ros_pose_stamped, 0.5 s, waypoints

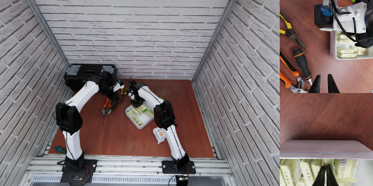R 409 -42 58, 6 6 -100, 65 -76 -1, 2. L 408 104 156, 12 -43 -89, -74 -64 21, 16. Camera -114 -57 900, 61 0 -79, 1 -100 1
right_pose: {position: {x: 0.4094, y: -0.0416, z: 0.0584}, orientation: {x: -0.936, y: -0.348, z: -0.041, w: 0.019}}
right_gripper: {position: 0.0021}
left_pose: {position: {x: 0.4083, y: 0.1037, z: 0.1561}, orientation: {x: 0.895, y: -0.382, z: 0.145, w: 0.180}}
left_gripper: {position: 0.0159}

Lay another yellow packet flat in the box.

right_pose: {position: {x: 0.4123, y: -0.0436, z: 0.0549}, orientation: {x: -0.937, y: -0.345, z: -0.056, w: 0.019}}
right_gripper: {position: 0.0018}
left_pose: {position: {x: 0.4081, y: 0.1040, z: 0.1558}, orientation: {x: 0.896, y: -0.382, z: 0.143, w: 0.178}}
left_gripper: {position: 0.0150}
